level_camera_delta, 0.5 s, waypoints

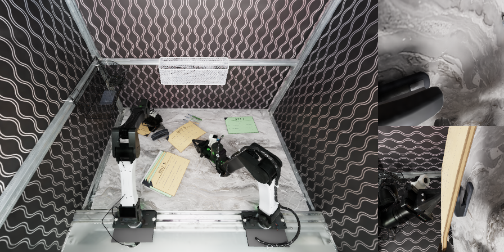R 35 770 505, -67 13 73, 9 99 -10, 3. L -163 799 630, 52 82 23, 74 -57 36, 0. Camera 879, 0 78 63, 100 0 0

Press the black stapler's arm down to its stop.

R504537608500516492498 L500502499499500500500
